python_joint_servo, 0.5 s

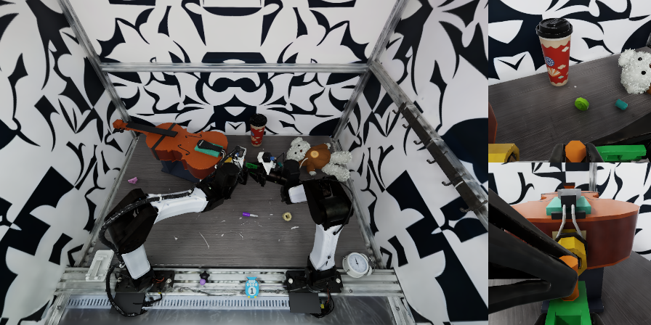R joints 14 112 47 63 -56 0, 399 -65 170, 35 94 -1, 93 -35 -2, 24. L joints -49 103 65 22 -26 -7, 399 -43 204, 90 -35 -27, -37 -93 -2, 12. Camera -137 -39 897, 61 -1 -79, 0 -100 1
right.servo_j([0.239, 1.950, 0.823, 1.105, -0.980, 0.001])
right.gripper.move(0.024)
left.servo_j([-0.849, 1.803, 1.134, 0.382, -0.459, -0.118])
left.gripper.move(0.012)

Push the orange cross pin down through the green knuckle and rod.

right.servo_j([0.236, 1.949, 0.819, 1.106, -0.975, 0.002])
right.gripper.move(0.040)
left.servo_j([-0.849, 1.806, 1.134, 0.385, -0.460, -0.118])
left.gripper.move(0.000)
